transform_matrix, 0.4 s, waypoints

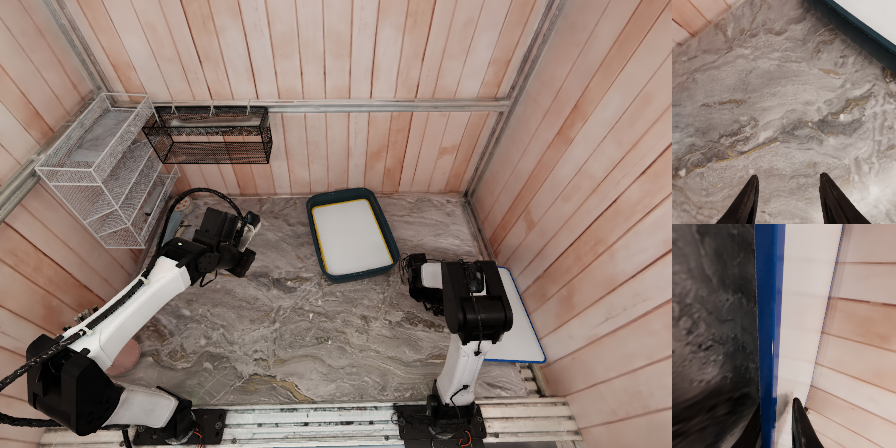R 281 -438 24, -2 -84 -54, 4 -54 84, 19. L 356 177 188, 56 -11 -82, -46 -86 -20, 46. Camera -114 -60 881, 64 -1 -77, -2 -100 0
right matrix: 0.999 0.041 -0.024 0.281 0.002 -0.539 -0.843 -0.438 -0.048 0.842 -0.538 0.024; gripper: 0.019
left matrix: 0.689 -0.462 0.559 0.356 -0.492 -0.864 -0.108 0.177 0.533 -0.200 -0.822 0.188; gripper: 0.046

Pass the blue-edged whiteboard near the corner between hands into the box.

right matrix: 1.000 0.025 -0.019 0.282 -0.008 -0.378 -0.926 -0.435 -0.030 0.925 -0.378 0.050; gripper: 0.000
left matrix: 0.687 -0.460 0.562 0.356 -0.493 -0.864 -0.105 0.177 0.534 -0.205 -0.820 0.188; gripper: 0.045
